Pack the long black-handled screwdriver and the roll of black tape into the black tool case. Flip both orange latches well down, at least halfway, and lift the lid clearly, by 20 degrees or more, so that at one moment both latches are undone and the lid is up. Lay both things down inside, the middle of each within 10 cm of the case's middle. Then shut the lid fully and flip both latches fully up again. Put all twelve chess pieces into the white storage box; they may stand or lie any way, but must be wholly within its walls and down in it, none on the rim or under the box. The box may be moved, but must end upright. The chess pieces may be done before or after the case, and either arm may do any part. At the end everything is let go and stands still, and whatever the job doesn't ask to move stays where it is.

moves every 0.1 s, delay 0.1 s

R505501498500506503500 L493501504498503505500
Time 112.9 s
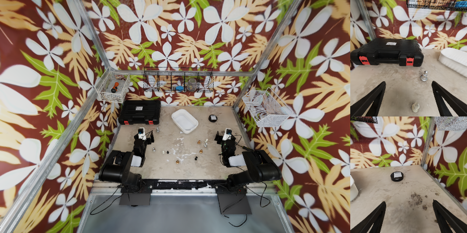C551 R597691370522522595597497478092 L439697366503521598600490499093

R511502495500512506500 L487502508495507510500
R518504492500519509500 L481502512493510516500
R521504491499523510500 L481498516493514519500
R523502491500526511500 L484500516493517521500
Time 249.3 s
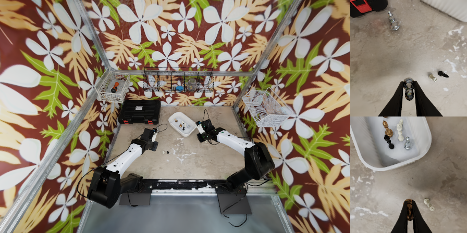C551 R548703369480591538591502542012 L455703346517589542596495472024

hold
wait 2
R492492510502499501490
R485485521504499502490
R481480526505498503490
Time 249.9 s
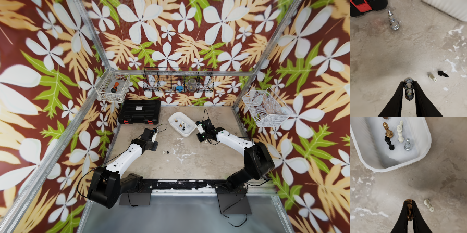C551 R545700374479589540590502543012 L455703346517589542596495472024

R478483528505498503490
R477488529505498503490
R476491530505498502490
R475494532505498503490
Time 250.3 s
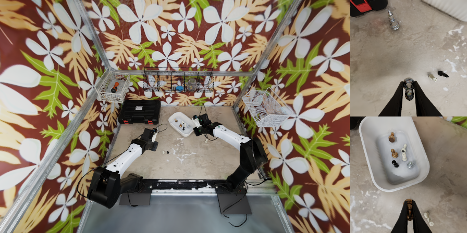C551 R538696382476587544590503544012 L455703346517589542596495472024

R474495535506499503490
R473496536507499504490
R472497536507499504490
R472496537507498504490
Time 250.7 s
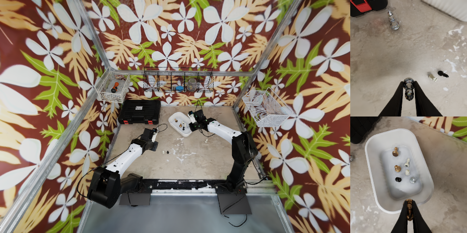C551 R530696393473584548589503546012 L455703346517589542596495472024

R473495538508499504490
R472496538508499504490
R472497537508498504490
R472497537508498504490
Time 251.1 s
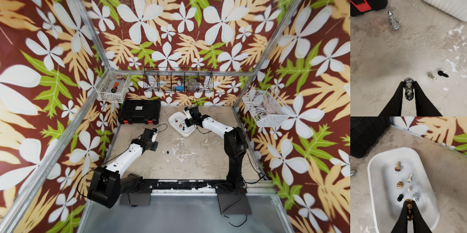C551 R522695405469579553588503547012 L455704346517589542596495472024

R473500537507498504490
R473502537507498504490
R473505535507498503490
R477516529505498502490
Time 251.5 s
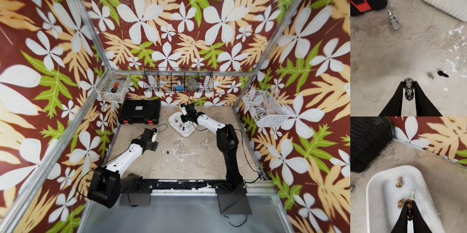C551 R513697418465574558588503548012 L455704346517589542596495472024

R481526523504498501490
R487531517
R491532513
R493518509 L507492508501501500490
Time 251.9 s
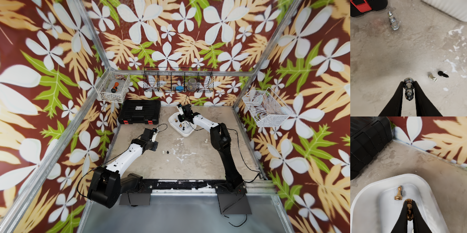C551 R510707422465574557587503549012 L455704346517589542596495472024

R494504508503499501490 L513485517503501499490
R495494507504499502530 L520480527504502499490
R495492506504499502530 L522481531504502498490
R497496504503499501522 L522486533505501498490
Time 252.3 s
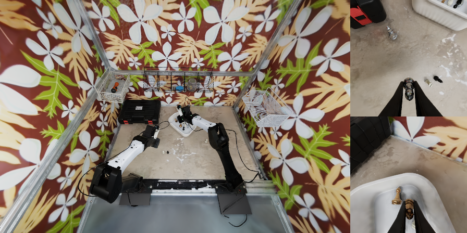C551 R509708424465573558587503549040 L461698353520587544595495469024

R498497502 L523490534505501498490
R499487500501500500500 L524493535505501498490
R500475498499501499500 L525494538506501498490
R504465493498502499506 L526495539507501497490
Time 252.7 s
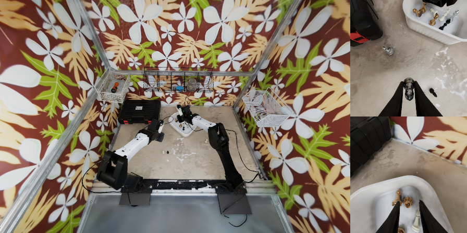C551 R508707424464572559587503549040 L469697364522586547594494466024

R509459488496503498506 L526495539507501497490
R518466478495503498500 L526495539507501497490
R523466474496504498500 L527495540507501497490
R529470470497505499500 L527495539507501497490
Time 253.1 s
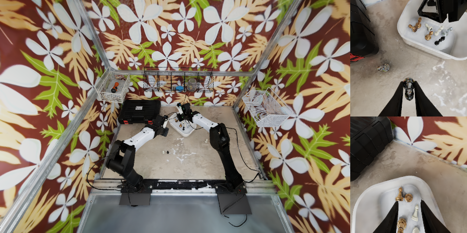C551 R510700421466575557587503549045 L477697376525582551593494463024

R532480469496505499500 L527496539506501497490
R534489469495506498500 L526496539506502498490
R534493471496506498500 L526497539506502498490
R535492471496506498500 L527498538506502498490
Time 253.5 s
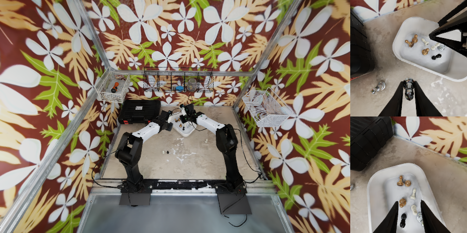C551 R517697411468578553588503547045 L485697389528579555592494461024

R536490472497506499500 L527499537506502498490
R536487474498507500500 L528499537506503498490
R535487474498506500500 L527499537506503498490
R534488474498506499500 L527501537506503498490
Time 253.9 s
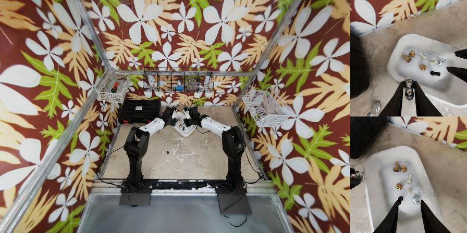C551 R526698402472582551590504544045 L493697401531575558591494459024

R534490473498506499500 L527503536505504498490
R535492471498506499500 L527510534505504498490
R535493470497506499500 L526516532505504499490
R535494470497506499500 L522528524503504499490
